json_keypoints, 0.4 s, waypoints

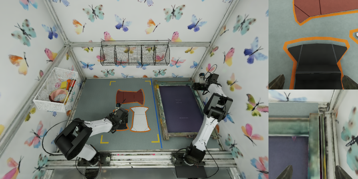R 560 -531 87, 67 1 -74, 1 -100 -1, 67. L 290 161 43, 65 1 -76, -1 -100 -3, 90. Camera -112 48 870, 63 0 -78, -1 -100 0
{"right": {"points": [479.9, -532.9, 176.1, 559.6, -487.9, 87.1, 560.7, -574.6, 86.6]}, "left": {"points": [211.2, 159.9, 133.4, 289.0, 106.2, 41.1, 290.4, 216.5, 44.1]}}

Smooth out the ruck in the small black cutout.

{"right": {"points": [479.8, -532.9, 176.2, 559.6, -488.0, 87.3, 560.7, -574.6, 86.8]}, "left": {"points": [245.2, 178.2, 168.7, 293.2, 114.7, 69.2, 327.3, 193.3, 72.4]}}
